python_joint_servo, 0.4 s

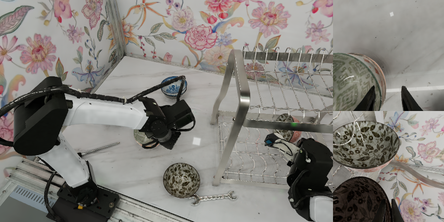R joints 13 72 16 39 30 -84, 348 -310 143, 92 -29 -27, 27 -3 96, 9. L joints -44 88 52 -39 -22 -29, 261 137 76, 44 10 -89, -18 -96 -19, 38. Camera -130 -29 717, 60 24 -76, 34 -94 -2
right.servo_j([0.231, 1.251, 0.276, 0.674, 0.525, -1.468])
right.gripper.move(0.009)
left.servo_j([-0.775, 1.534, 0.909, -0.683, -0.384, -0.507])
left.gripper.move(0.038)

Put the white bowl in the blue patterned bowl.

right.servo_j([0.249, 1.282, 0.245, 0.703, 0.559, -1.443])
right.gripper.move(0.000)
left.servo_j([-0.758, 1.534, 0.886, -0.676, -0.410, -0.506])
left.gripper.move(0.000)
